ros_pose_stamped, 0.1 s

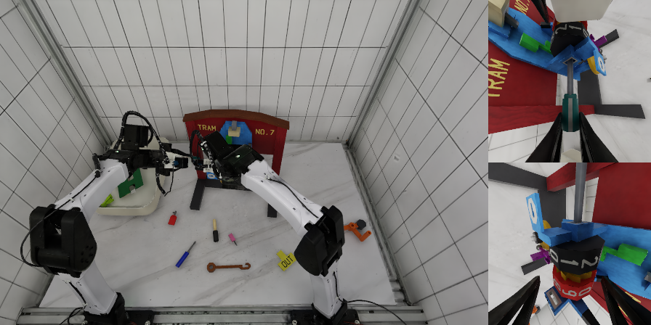R 403 -41 244, 68 -7 -73, 73 -6 68, 86. L 447 124 226, 41 -76 -50, -71 8 -70, 22. Camera -120 -62 880, 64 0 -76, 0 -100 0
right_pose: {position: {x: 0.4027, y: -0.0414, z: 0.2443}, orientation: {x: 0.687, y: 0.629, z: 0.241, w: 0.274}}
right_gripper: {position: 0.0857}
left_pose: {position: {x: 0.4468, y: 0.1244, z: 0.2255}, orientation: {x: 0.460, y: -0.735, z: 0.498, w: 0.030}}
left_gripper: {position: 0.0218}

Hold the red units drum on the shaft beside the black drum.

right_pose: {position: {x: 0.3779, y: -0.0409, z: 0.2820}, orientation: {x: 0.689, y: 0.620, z: 0.262, w: 0.267}}
right_gripper: {position: 0.0860}
left_pose: {position: {x: 0.4471, y: 0.1241, z: 0.2253}, orientation: {x: 0.460, y: -0.735, z: 0.498, w: 0.030}}
left_gripper: {position: 0.0000}
